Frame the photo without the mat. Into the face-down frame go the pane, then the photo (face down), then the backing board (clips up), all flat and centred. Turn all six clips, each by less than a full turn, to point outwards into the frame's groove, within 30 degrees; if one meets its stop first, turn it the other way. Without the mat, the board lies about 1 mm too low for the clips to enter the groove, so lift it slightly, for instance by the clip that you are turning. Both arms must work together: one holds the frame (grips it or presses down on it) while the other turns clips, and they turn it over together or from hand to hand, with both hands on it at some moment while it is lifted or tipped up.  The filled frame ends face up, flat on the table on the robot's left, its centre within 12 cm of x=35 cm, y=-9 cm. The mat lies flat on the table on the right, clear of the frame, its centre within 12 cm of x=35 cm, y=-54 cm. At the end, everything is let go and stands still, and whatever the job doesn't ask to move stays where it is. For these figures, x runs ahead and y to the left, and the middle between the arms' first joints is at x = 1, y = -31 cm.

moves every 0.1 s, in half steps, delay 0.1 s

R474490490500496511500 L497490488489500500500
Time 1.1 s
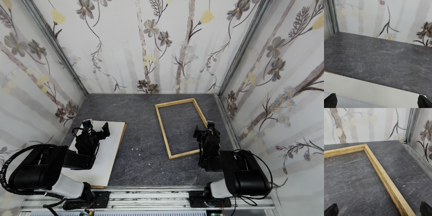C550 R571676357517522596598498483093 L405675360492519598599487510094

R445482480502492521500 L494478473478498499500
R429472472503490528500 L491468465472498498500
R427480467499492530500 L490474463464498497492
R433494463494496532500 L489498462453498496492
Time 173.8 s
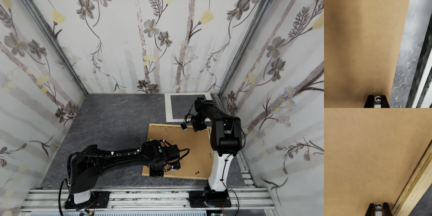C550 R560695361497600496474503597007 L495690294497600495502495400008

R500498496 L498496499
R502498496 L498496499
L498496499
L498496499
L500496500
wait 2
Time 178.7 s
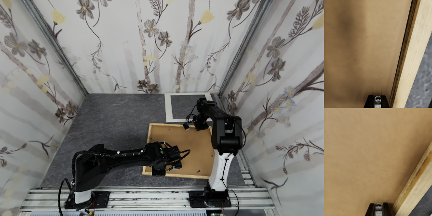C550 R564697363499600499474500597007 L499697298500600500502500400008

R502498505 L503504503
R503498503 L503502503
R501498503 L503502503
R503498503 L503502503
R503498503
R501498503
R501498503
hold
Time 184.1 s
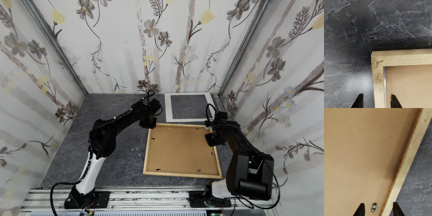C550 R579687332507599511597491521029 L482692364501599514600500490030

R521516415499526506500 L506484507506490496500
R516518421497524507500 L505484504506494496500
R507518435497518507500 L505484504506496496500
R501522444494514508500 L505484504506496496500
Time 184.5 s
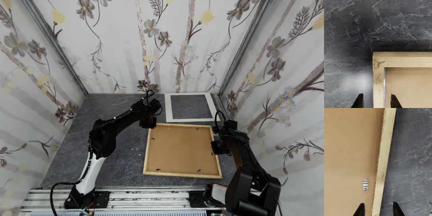C550 R584686321510599514599489506029 L482692364502599514600499494030

R497524448494512508500 L503484503505498498500
R497526453493510510500 L501484503
R495526458493508510500 L502484501
R492524464493506510500 L502484501
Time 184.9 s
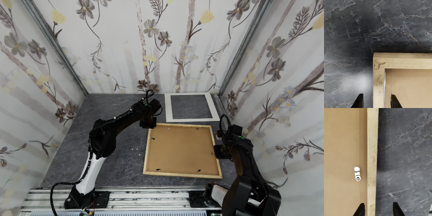C550 R587687315511598514599489498029 L482693364502599514600499496030

R489524466493504510500 L502482501
R489522466493502510500 L501482503
R489524466493502510500 L501484503
R486522467493500510500 L499488502
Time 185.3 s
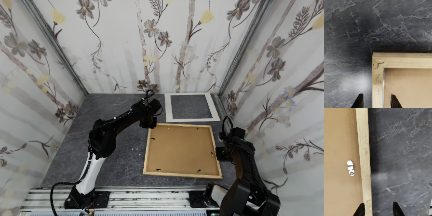C550 R588687312512598514599489494029 L482692364502599516600499495030

R483522475493498510500 L500494500
R483522479493496510500
R481522483493496510500
R481522483493496510500
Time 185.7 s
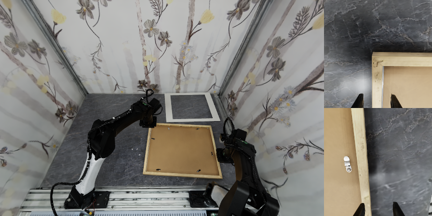C550 R588687311512598514599489493029 L483690365503599516600498495030

R481522483493496510500
R482520485493496510500
R483518488495498511500
R490510493497498507500
R492510494498498505500
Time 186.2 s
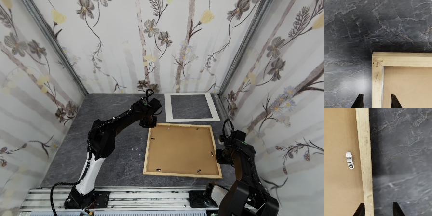C550 R587689309510599512599491493029 L483690365503599516600498495030

R492510494498498505500
R493508497
R496504498
hold
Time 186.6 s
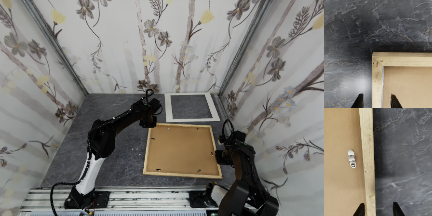C550 R586690309508599511600493494029 L483690365503599516600498495030

hold
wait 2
R496506498497500501500 L500508500
R493510497495500502500 L502512501497500501500
R490518493491500505500 L501520498
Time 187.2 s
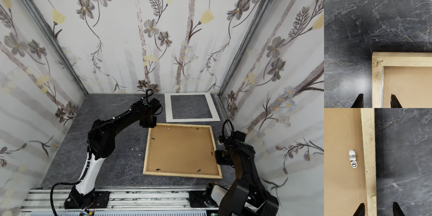C550 R586690308507599511600494494029 L482691364502599516600498495030

R491522491489502506500 L499526497494500504500
R491522491489502506500 L499530497494500504500
R494514495492502503500 L499530497494500504500
R495512496494502504500 L499536497494500504500
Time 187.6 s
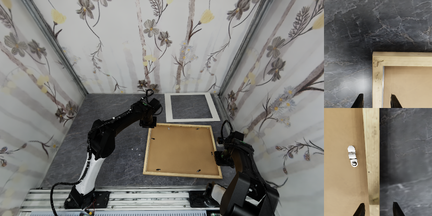C550 R585693307504600505600496495029 L482691364502599516600498495030

R495512496492502503500 L499540497493500506500
R494516493491502505500 L500546496491500505500
R494516495491502505500 L498550495490500507500
R496510498495502502500 L497546497491500505500
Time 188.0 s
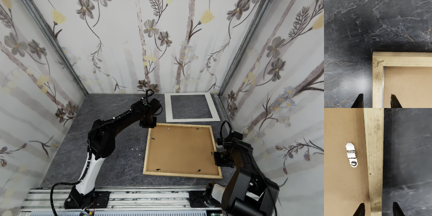C550 R585695306501600500600499495029 L482691364502599516600499495030

R498506499 L499542497493500506500
L499536497494500504500
L499536497494500504500
L499536497494500504500
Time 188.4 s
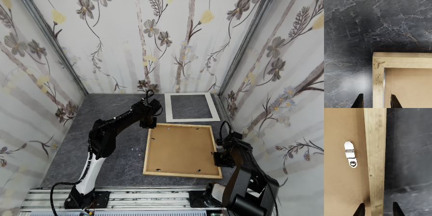C550 R584696305500600498600500495029 L482692364502599515600499496030

L498536495493500506500
L498532495494500504500
L499522497
L502506501
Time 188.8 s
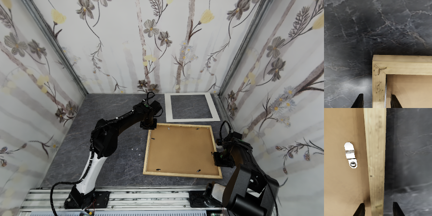C550 R584696306500600499600499495029 L482696364500599513600501496030

hold
hold
hold
hold
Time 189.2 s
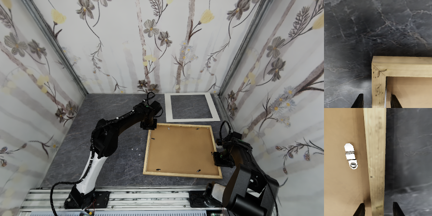C550 R584696306500600499600499494029 L482697364500599513600501496030

R500498500500500500490 L501498498500500500489
R500498500500500500490 L501498498500500500489
R500498500500500500483 L501498498500500500483
R500500500500500500488 L501500498500500500489
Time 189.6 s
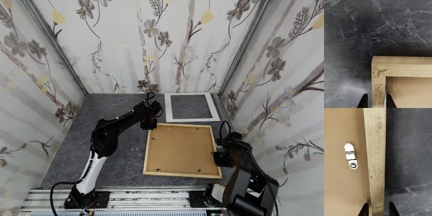C550 R584696306500600499600499494017 L482697364500599513600501495017

R500498500500500500486 L500498500500500500486
R501498498500500500488 L500498500500500500488
R503498499500500500489 L500498500500500500489
R501500498500500500489 L500500500500500500489
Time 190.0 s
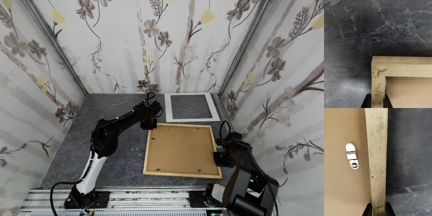C550 R584696306500600499600500494012 L482697364500599513600501495013

R500488500 L500488500
R500476500 L498476499
R483470503501498498490 L478470495500498500490
R466464507501496498490 L456464491
R444466512503494499490 L429464488500494500490
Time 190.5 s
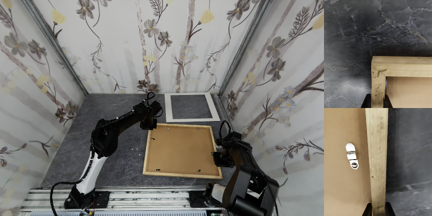C550 R583696305501600498600499494013 L481697364500599512600501495013

R429470516504492502490 L412464482501492498490
R434474521506492501490 L419464485503492499490
R433476522508492501490 L420464488507492499490
R432480524509492500490 L418466492508492497490
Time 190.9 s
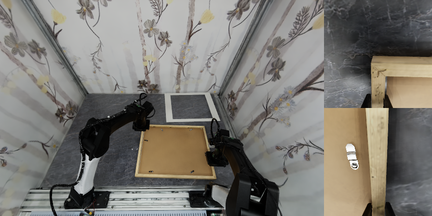C550 R572693305501600494600499497012 L469696360498600509600502498013

R431480526511492500490 L414466492510490498490
R428482529511492500490 L414464492510492498490
R427480531511492500490 L415464494510492498490
R428480533511492500490 L417464495511492496490
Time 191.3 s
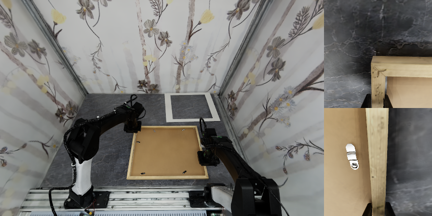C550 R561693305501600494600499501012 L456696357498600508600502501013

R425480534511492500490 L414466496511492496490
R423484534511492500490 L413468494511490496490
R438486531510494502490 L431468497510492498490
R444488532510494502490 L436470500510494498490
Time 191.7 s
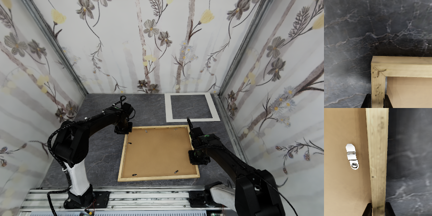C550 R549693307501600494600499505012 L442695354498600508600502505013

R444490532510494502490 L438474501511494496490
R447494529510494502490 L442480498511494496490
R455498528510494502490 L450482499510494498490
R472502527510496502490 L471486507510496498490
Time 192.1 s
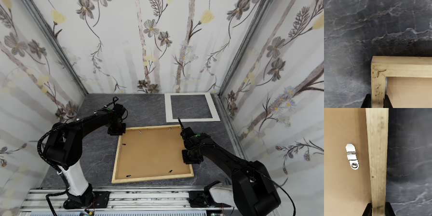C550 R542693308501600495600499508013 L433696353497600508600502508013

R481504527510498502490 L481490507510498498490
R487508523508498501490 L488494508510498498490
R490512517506498501490 L489500504508498497490
R492508514 L492498503507498499490
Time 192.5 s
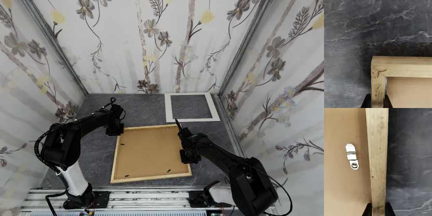C550 R540695310502600497600498508013 L431697353498599510600501509013

R493504510 L495496502
R493502506 L496496500
R493502506 L494496499
R493502506502500501514 L495496498
R494500504502500501505 L493496497
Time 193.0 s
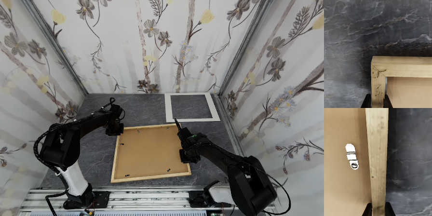C550 R539696310502600498600498509013 L430697354498599511600501509013

R494500504501500503510 L495496498
R498500504 L496496498
R498500504 L498496499
R498498504 L498496499
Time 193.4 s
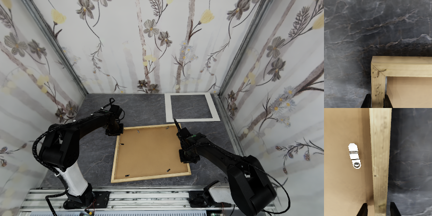C550 R539696310502600498600498509023 L430697353498599512600501509013

R496486509509500504500 L498496499
R493472515516500507500
R492458518521500512500
R492452518525500513500
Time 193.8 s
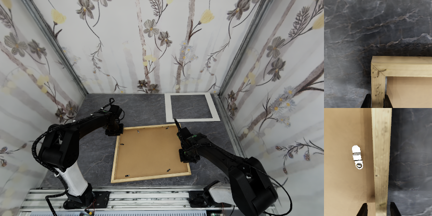C550 R538694312500600502600500509023 L430697353498599513600501510013

R481466537516512509500
R469482559506524505500
R463492571499530502500
R459494582501536503500
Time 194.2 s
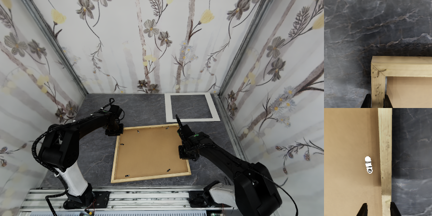C550 R536690317497600508600503504023 L430697353498599513600501510013

R456492583501540503500
R459492576501538503500
R458492578501540503500
R462494575499540502500
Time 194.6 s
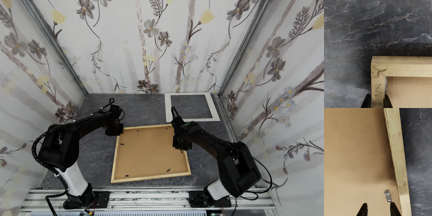C550 R529691330497600507599504486023 L430697353498599513600501510013

R464494569497538501500
R464496569496538500496
R466496566494540499500
R468496560494538499500
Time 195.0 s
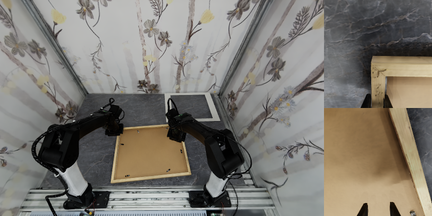C550 R522691343497600507595505468021 L430697353498599512600501510013

R468496560492540499500
R469498559492540499500
R470498557492540499500
R475498546490536498500
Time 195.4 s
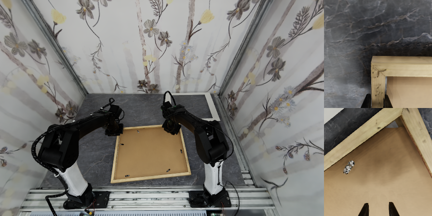C550 R515691355497600506587506451020 L430697353498599512600501510013

R483498534490530498500
R487498525490526498500
R493500516490520498500
R494500513493518497500
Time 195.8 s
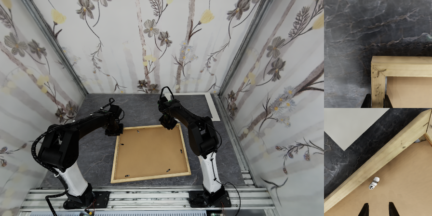C550 R511691363497600505579505439020 L430697353498599512600501510013

R496500509493514497500
R497500507493512497500
R499498508495510498500
R501500503494554499500
